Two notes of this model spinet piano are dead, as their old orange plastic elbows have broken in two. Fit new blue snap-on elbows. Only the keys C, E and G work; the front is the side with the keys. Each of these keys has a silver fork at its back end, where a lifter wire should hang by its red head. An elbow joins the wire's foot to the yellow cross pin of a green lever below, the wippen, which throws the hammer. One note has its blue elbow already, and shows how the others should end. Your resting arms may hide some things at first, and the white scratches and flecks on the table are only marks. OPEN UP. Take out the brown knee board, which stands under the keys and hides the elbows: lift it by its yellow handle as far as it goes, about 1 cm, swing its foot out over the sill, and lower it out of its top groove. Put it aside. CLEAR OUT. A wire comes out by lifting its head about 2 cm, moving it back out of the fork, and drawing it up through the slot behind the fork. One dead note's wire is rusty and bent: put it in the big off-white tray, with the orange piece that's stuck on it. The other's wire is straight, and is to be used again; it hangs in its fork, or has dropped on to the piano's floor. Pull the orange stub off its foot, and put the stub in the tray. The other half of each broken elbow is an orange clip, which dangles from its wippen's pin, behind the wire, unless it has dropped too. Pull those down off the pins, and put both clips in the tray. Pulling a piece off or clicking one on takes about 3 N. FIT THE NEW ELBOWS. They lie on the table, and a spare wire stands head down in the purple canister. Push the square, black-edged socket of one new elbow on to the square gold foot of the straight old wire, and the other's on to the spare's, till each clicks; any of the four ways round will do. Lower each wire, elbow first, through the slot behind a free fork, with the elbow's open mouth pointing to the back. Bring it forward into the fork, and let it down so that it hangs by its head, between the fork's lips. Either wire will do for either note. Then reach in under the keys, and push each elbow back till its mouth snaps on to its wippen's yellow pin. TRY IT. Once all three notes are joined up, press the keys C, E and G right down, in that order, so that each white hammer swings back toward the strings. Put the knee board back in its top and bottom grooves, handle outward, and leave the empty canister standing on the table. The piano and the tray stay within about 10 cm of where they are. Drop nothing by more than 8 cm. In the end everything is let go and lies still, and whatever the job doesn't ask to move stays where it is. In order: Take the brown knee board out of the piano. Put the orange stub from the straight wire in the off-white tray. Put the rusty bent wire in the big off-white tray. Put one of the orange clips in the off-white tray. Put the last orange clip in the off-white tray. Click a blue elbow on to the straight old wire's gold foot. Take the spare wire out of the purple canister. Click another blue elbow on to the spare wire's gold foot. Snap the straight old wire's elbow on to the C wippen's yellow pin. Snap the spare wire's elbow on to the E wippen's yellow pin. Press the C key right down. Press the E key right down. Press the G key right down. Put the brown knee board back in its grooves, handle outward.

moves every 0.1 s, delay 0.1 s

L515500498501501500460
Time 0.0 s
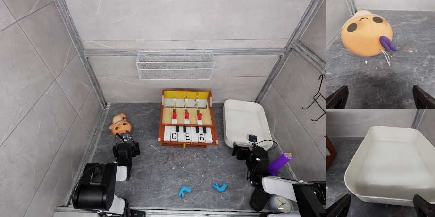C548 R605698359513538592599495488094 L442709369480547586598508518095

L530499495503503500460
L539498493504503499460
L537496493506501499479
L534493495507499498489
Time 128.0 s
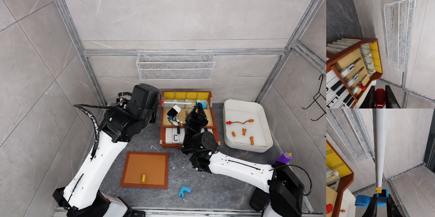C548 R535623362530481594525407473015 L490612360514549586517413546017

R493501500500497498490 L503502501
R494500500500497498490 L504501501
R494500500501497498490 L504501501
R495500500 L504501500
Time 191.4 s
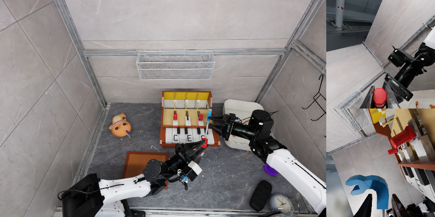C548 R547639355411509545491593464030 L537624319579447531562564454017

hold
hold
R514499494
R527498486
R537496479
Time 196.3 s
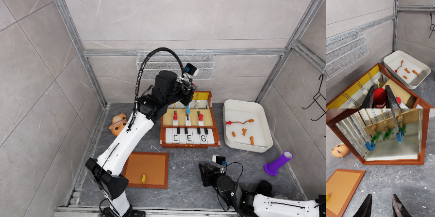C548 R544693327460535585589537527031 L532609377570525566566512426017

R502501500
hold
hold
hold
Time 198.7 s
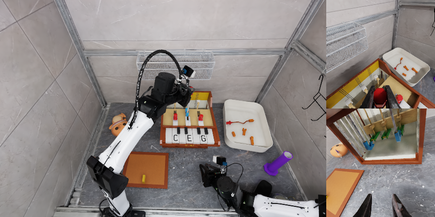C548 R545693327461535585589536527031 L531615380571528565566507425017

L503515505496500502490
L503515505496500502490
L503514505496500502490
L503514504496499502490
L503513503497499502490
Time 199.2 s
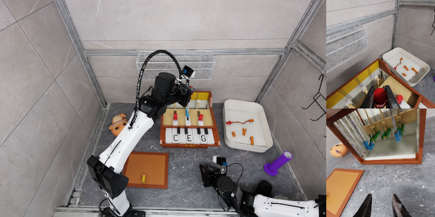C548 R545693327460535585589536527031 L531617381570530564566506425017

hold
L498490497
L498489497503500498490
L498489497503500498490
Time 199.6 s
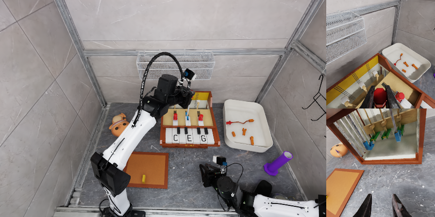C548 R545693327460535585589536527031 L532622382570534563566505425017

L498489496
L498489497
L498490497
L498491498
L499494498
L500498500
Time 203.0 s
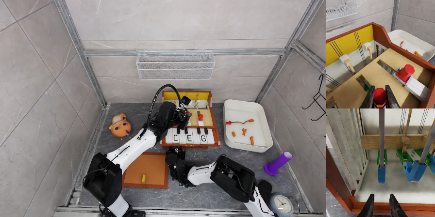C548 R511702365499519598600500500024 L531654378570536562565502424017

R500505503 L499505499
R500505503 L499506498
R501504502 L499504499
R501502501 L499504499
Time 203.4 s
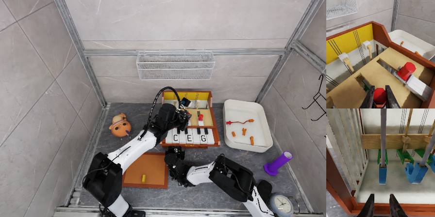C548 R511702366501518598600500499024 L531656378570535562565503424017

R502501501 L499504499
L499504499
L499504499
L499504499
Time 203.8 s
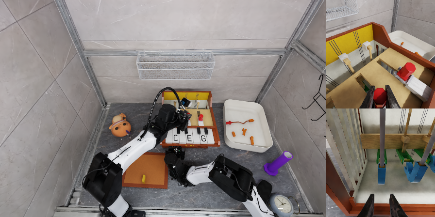C548 R511703366502518598600499499024 L531656378570534562566503425017

L499504499
L499504499
L499504499
L499504499
L499504499
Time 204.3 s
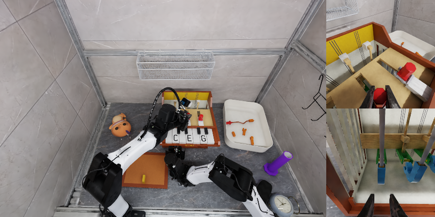C548 R511703366502518598600499499024 L531656378570534563566503425017

L499504499
L499503499
L499503499
L499503499
L499503500
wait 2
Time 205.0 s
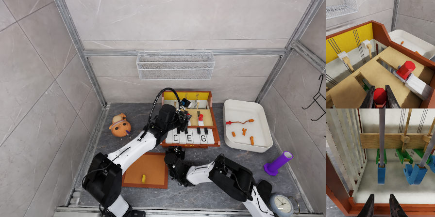C548 R511703366502518598600499499024 L531656377570535562566503425017

R499499510499500499500 L500501500500500500514
R500499521497500499500 L500501500499500501511
R500499527496500499500 L492492491498497501509
R501501527495499499500 L484480482498496501500
R499505521495498498500 L479473477498494501500
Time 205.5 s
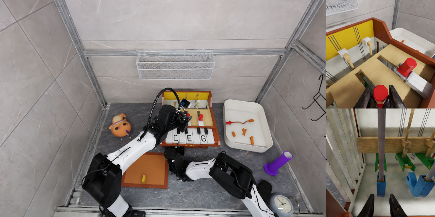C548 R512701373504519598600499496024 L530657376568538563567502426028

R496507511495497499500 L481473474496489501500
R496508503496497499500 L485481474493484502500
R496506499497498500500 L488491475490479504500
R496504499 L486492479489476504500
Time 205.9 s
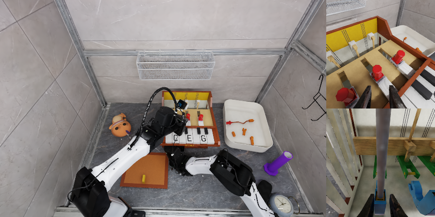C548 R512702377504523597600497497024 L524652367560544567574501433028

R496502499 L482488481490473504500
R497502499 L479485482491472503500
R497502499 L478484481491471503500
R498501499 L478486480491471503500
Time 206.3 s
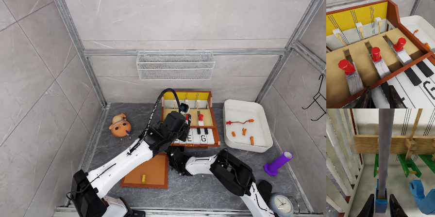C548 R512702377503524597600497497024 L522651358541556571587500450028

L479490482491472504500
L481498485491475505500
L483503488492478505500
L486503493494484504500
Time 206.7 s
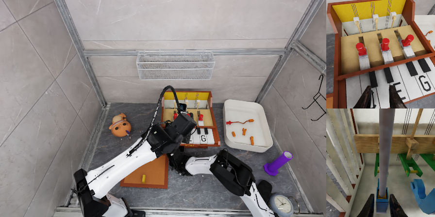C548 R512702377503524597600498498024 L517647351523564573596499471028

L489499494496486503500
L492497495497488502500
L495496494498489501500
L496496494498490501500
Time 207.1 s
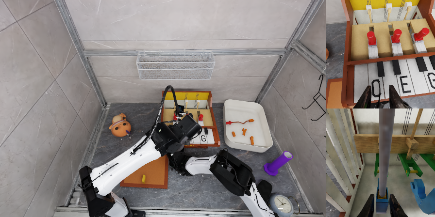C548 R512702377503524597600498498024 L514648348511569571599502483028

L495496495498490502500
L496495496498490502500
L497497498499492501500
L498498500500495501500
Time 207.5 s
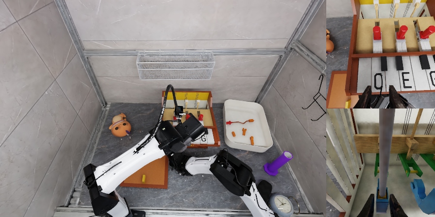C548 R512702377503524597600498498024 L513648346504572569600503491028

L499498501501497501500
L502496503
L503495503503498500500
L504495504503499500500
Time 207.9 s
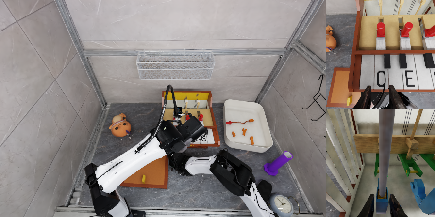C548 R512702377503524597600498498024 L511648345502573568600504493028

L504496504
L502497503
L502498502
hold
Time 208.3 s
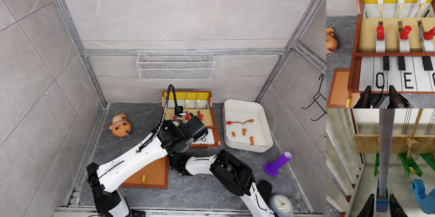C548 R512702377503524597600498498024 L512647346501572570600504494028

hold
hold
R500500500500500500476
R500500500500500500476
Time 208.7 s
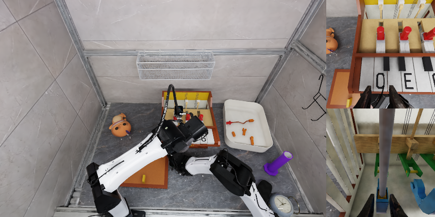C548 R512702377503524597600498498017 L512647346501571570600504494028

R500500500500500500489
R500500500500500500489
R500500500500500500489
R500503501502500499490
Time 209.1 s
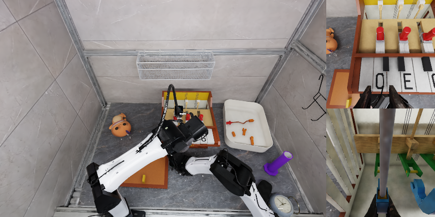C548 R512702377503524597600498498011 L512647346501571570600504494028

R500505501503500498490
R500505502504500498490
R501505502504500498490
R502505502504500498490
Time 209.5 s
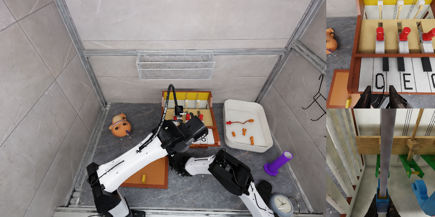C548 R511702377502521598600499498011 L512647346501571570600504494028

R502505502504500498490
R503503501504500498490
R503501501504501498490
R503499501504501499490
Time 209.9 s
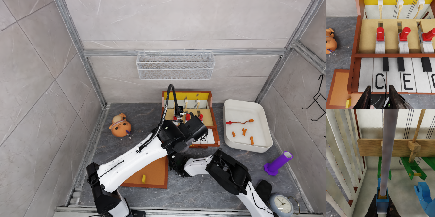C548 R510702378501517599600499499011 L512647346501571570600504494028

R504498502503501500490
R504498501
R504498501
R504499501
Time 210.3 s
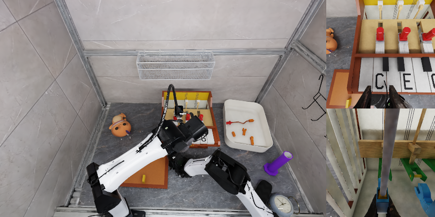C548 R510702378501515599600498499011 L512647346501571570600504494028

R504499501
R504499501
R504499501
R504500501
R503501500
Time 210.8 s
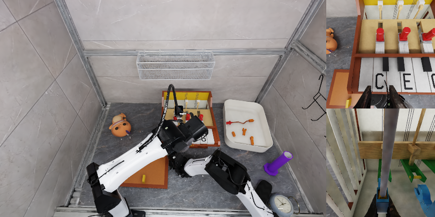C548 R510702379501514599600499499011 L512647346501571570600504494028

R502502499
R502502499
R501502499
hold
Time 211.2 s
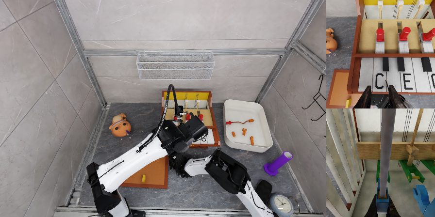C548 R511702379502513599600499498011 L512647346501571570600504494028

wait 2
R501504500500500498490
R503508501
R503508502500501497490
R503506503
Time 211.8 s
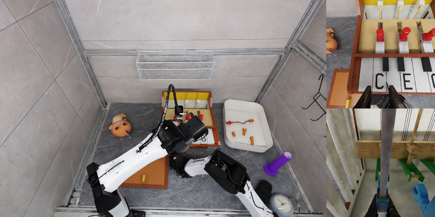C548 R511702379502513599600498498011 L512647346501571570600504494028

R502506504500500498490
R501506504501500498490
R500505505
R500504505501500498490
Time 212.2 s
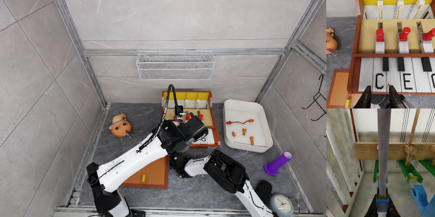C548 R512702379503511599600499497011 L512647346501571570600504494028

R499503505
R499502506501499498490
R498500506
R498499507501499499490
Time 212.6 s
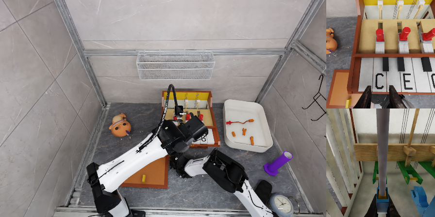C548 R512702380503509600600498497011 L512647346501571570600504494028

R498498507501500500490
R498497508
R499497509
R500497509501500500490
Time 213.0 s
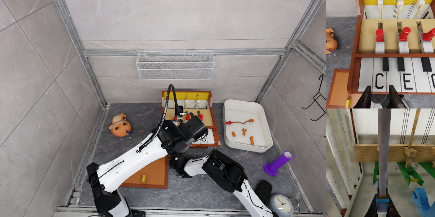C548 R512702380503508600600498497011 L512647346501571570600504494027

R501497510
R502496510
R504496511
R505496511501501501490
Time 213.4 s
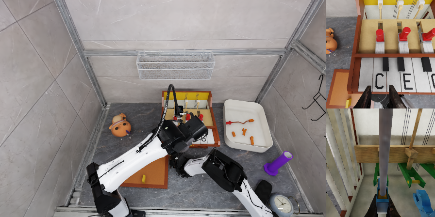C548 R512702381503507600600498497011 L512647346501571570600504494027

R508495514501502501490
R510494516501503501490
R510494516501503501490
R510494516501503501490
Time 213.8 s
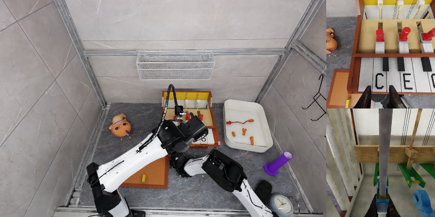C548 R512702381503507600600498497011 L512647346501571570600504494027

R510494516501503501490
R508495513
R505496511501502500490
R505496510
R504497508500501500490
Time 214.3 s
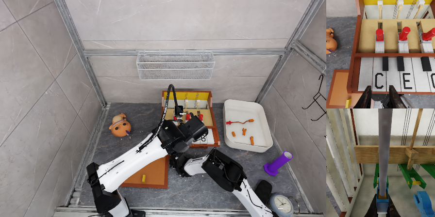C548 R512702382503507600600498497011 L512647346501571570600504494027

R502497506
R500498504500500500490
R499499503
R499499503
R499499503
R499499503
R499499503
R499499503
R499499503
R499499503
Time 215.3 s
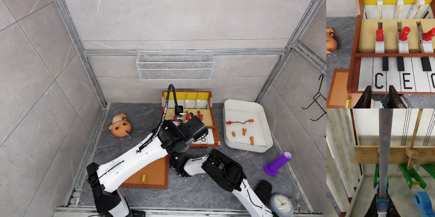C548 R512702382503506600600498497011 L512647346501571570600504494027

R499499502
hold
hold
hold
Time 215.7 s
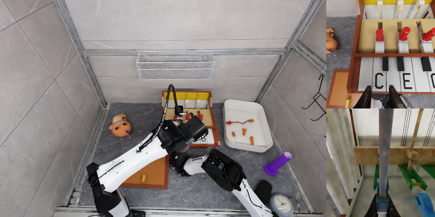C548 R512701383503506600600498497011 L512647346501571570600504494027

hold
hold
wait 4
R500500499499499500517
R500501499499500500517
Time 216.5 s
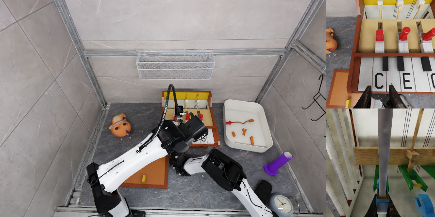C548 R512701383503506600600498497012 L512647346501571570600504494027

R500500499500499500514
R500498499
R500497499
R500497499
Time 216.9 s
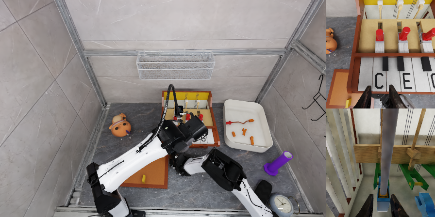C548 R512702383503508600600497497027 L512647346501571570600504494027

R500498484498500502500
R499498469495500502500
R500496467494500502500
R499487462494500504500
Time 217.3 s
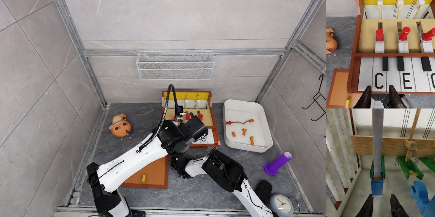C548 R513706378502512599600494498027 L512647346501571570600504494027

R503485461494501505500
R509490468494503503500
R523494480495503502500
R536497491495503502500
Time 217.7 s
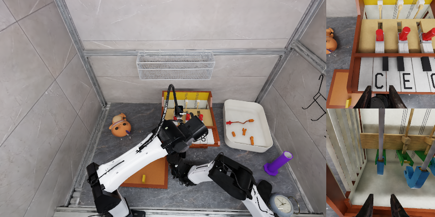C548 R513703367499518598600497501027 L512647346501571570600504494027

R544498495495503502500
R531493501497503503500
R519490510499501504500
R510491515500500503500
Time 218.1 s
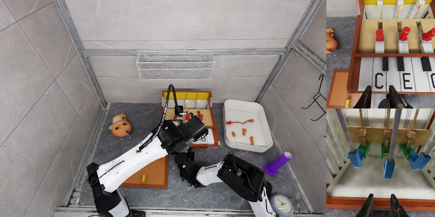C548 R525704365503523597600496498027 L512647346501571570600504494027

R510493517
R508492513
R503492513
R499491511
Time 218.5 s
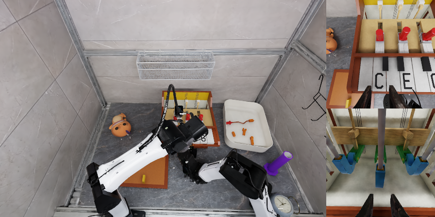C548 R528705369503525597600497498027 L512647346501571570600504494027

R497490512
R497490514
R496491515
R497494514
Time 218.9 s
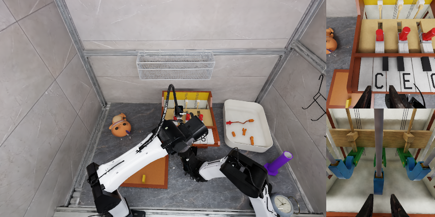C548 R528703372502525597600498499027 L512647346501571570600504494027

R497497513
R498500510
R497502507
R497502504
